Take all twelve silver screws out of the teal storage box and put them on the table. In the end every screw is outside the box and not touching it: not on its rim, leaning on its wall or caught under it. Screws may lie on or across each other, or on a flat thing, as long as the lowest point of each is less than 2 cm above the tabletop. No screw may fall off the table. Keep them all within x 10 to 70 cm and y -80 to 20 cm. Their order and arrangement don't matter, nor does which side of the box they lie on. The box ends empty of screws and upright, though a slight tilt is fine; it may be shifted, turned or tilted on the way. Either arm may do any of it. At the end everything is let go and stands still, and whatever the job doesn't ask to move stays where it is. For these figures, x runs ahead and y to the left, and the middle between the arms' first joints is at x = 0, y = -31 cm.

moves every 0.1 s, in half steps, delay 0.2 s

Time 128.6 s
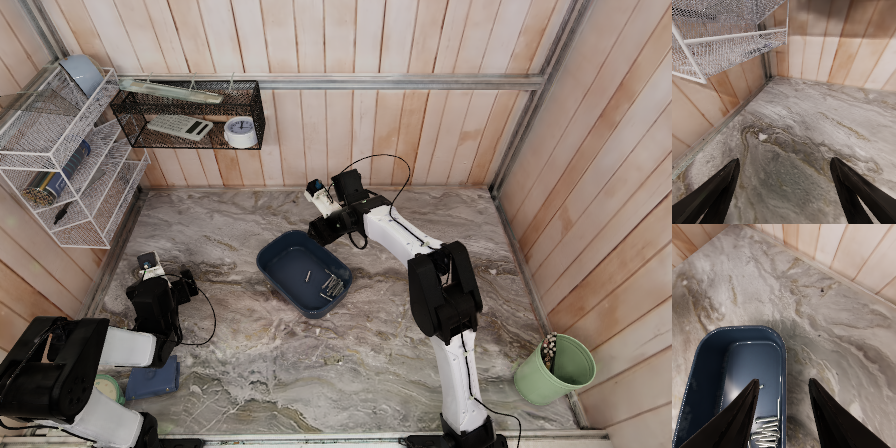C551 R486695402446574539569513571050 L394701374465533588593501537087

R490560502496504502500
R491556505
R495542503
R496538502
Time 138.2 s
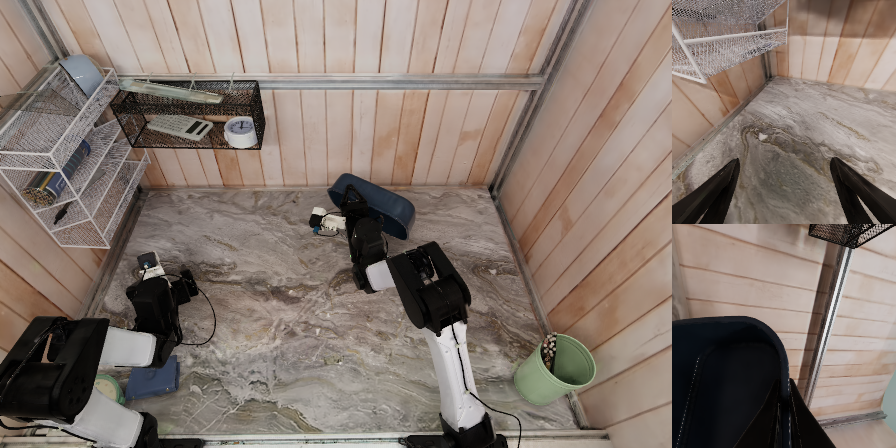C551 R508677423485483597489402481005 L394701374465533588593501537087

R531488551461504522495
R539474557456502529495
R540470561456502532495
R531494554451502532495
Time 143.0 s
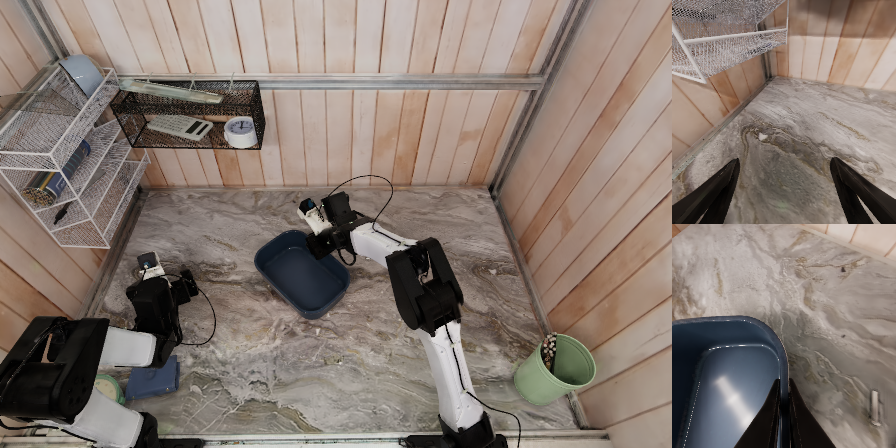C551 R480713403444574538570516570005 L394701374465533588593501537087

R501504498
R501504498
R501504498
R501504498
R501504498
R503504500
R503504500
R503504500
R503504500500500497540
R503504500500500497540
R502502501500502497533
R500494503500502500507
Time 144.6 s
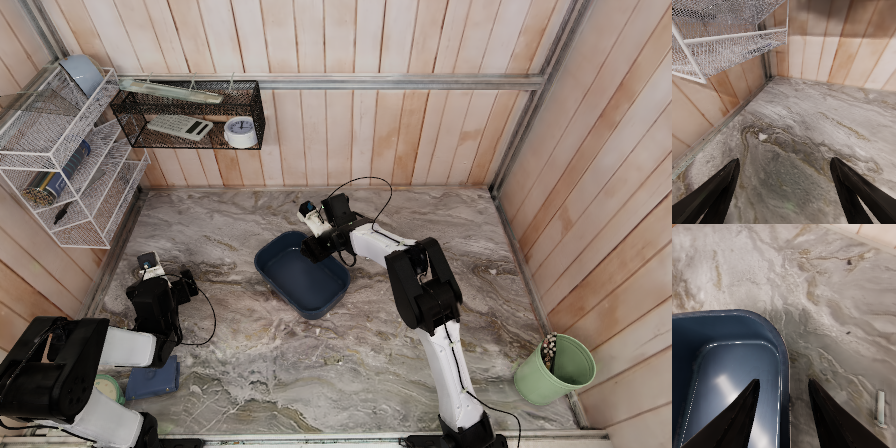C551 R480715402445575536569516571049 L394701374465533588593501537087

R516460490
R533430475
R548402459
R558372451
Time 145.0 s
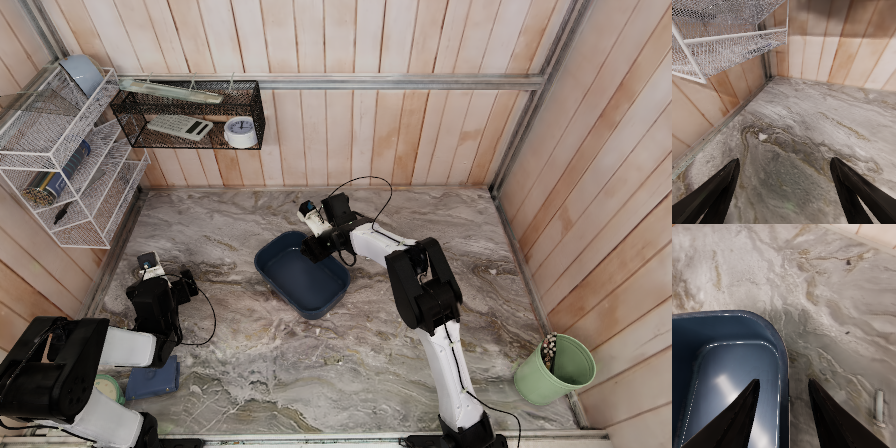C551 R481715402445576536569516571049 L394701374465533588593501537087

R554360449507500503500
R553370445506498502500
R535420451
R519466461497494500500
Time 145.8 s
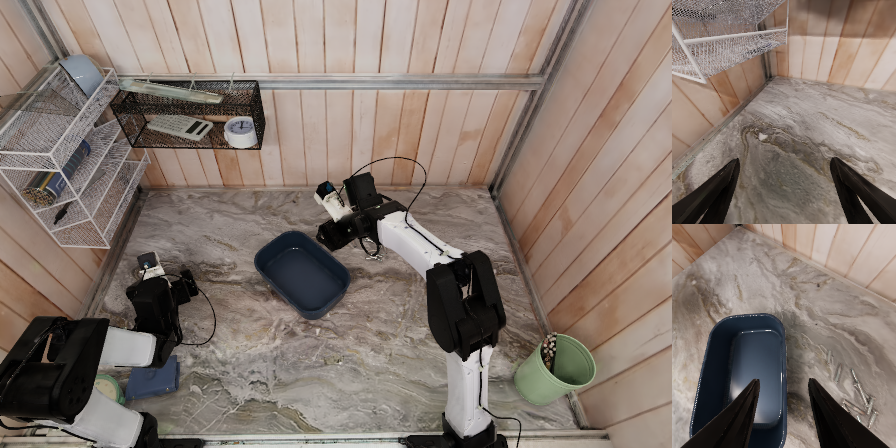C551 R492690395446574540571514569049 L394701374465533588593501537087

R501496486
R499488492
R498480496
R497480500
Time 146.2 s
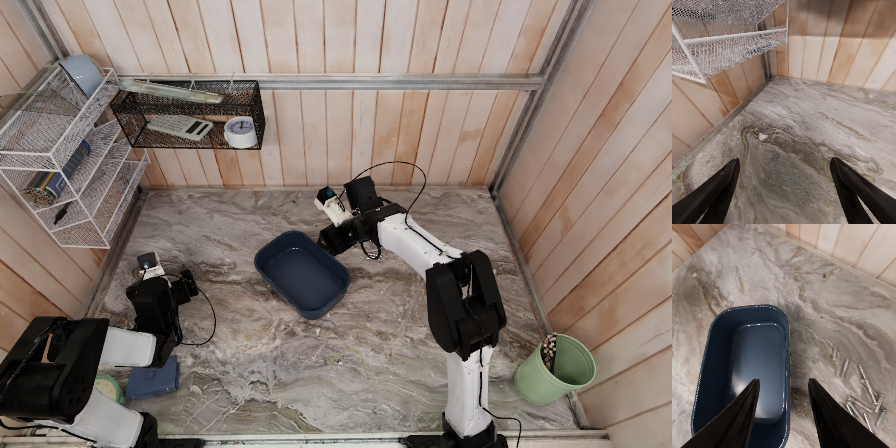C551 R493693392446575537570516570049 L394701374465533588593501537087

R499488502
hold
R500506503
R500506503
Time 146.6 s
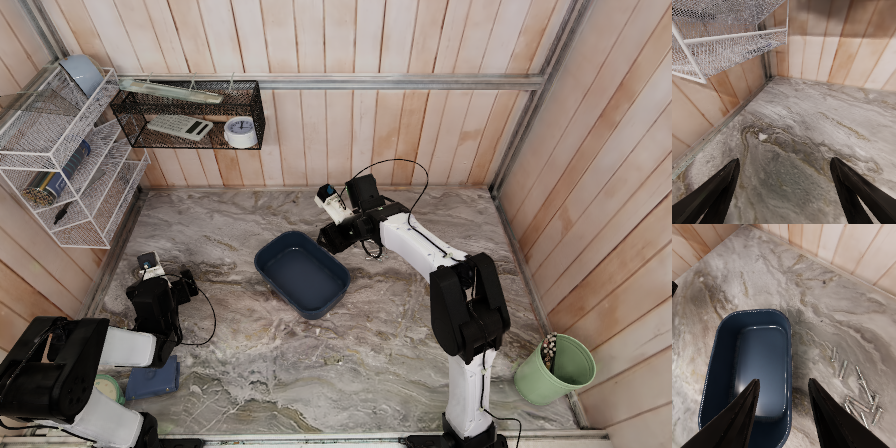C551 R493690392444574538569516571049 L394701374465533588593501537087

R500506503
R500506503
R500506503
R500506503
R499506502
R500504503
R500504503
R500504500
R500506500
R500504500
R500506500
R500506500
R500506500
R500506500
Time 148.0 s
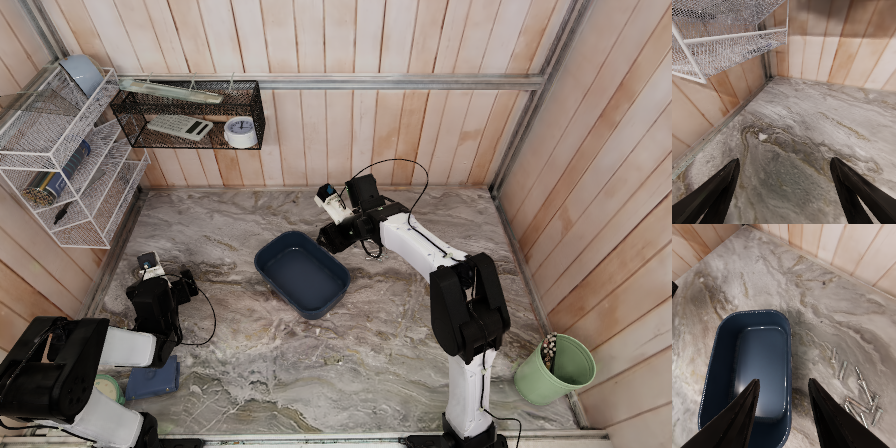C551 R493689392444574538569516571049 L394701374465533588593501537087

R500504500
R500504500
R500504500
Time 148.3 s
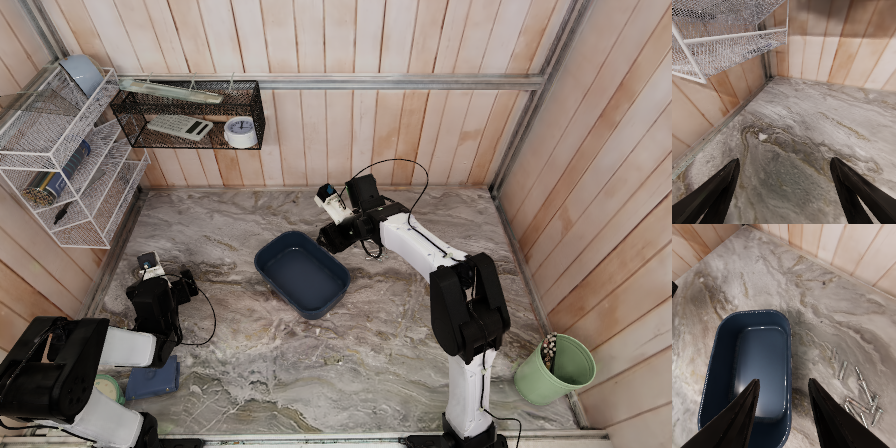C551 R493689392444574538569516571049 L394701374465533588593501537087

done
